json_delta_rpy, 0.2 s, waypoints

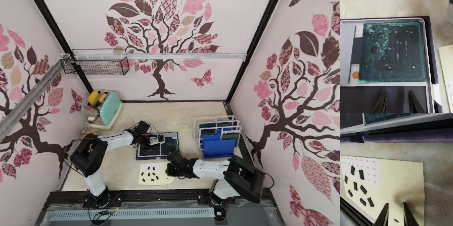R 138 -47 20, 15 52 -84, 8 -86 -51, 19. L 288 24 46, 5 -60 -80, -100 -1 -5, 29. Camera -127 -62 892, 64 0 -77, -2 -100 -1

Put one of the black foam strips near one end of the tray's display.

{"right": {"position": {"x": -0.1, "y": -1.1, "z": -2.0}, "rotation": {"roll": -0.4, "pitch": -0.3, "yaw": -0.3}, "grip": 0.20}, "left": {"position": {"x": -35.0, "y": 5.4, "z": 25.9}, "rotation": {"roll": -3.8, "pitch": -1.0, "yaw": -0.8}, "grip": 0.31}}
